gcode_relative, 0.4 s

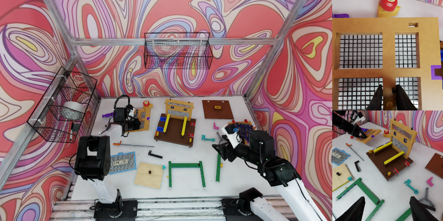R 218 -176 265, 66 55 -51, 63 -77 -1, 65. L 447 235 86, 60 -30 -74, -9 -95 31, 18. Camera -119 63 905, 63 -1 -77, -2 -100 -1

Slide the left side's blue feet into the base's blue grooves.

T1 G91 G1 X0.0 Y0.0 Z0.0 A0.0 B0.0 C0.0 S65.2
T2 G91 G1 X0.8 Y-9.8 Z13.3 A-15.3 B-1.0 C2.0 S0.0
